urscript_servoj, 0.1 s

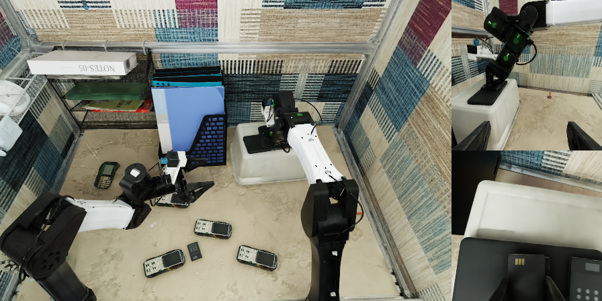R joints 12 125 120 -51 -4 -6, 544 -179 182, 53 19 -82, 33 -94 0, 34. L joints -26 97 41 66 44 -6, 341 9 243, 34 -94 10, -94 -34 1, 75. Camera -101 -67 879, 64 3 -77, 6 -100 1
servoj([0.2061, 2.1740, 2.0980, -0.8840, -0.0760, -0.1066]) # right
rq_move(157) # right
servoj([-0.4549, 1.6995, 0.7157, 1.1469, 0.7725, -0.1078]) # left
rq_move(41) # left

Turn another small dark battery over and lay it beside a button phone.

servoj([0.2062, 2.1819, 2.1350, -0.9174, -0.0761, -0.1065]) # right
rq_move(177) # right
rq_move(37) # left
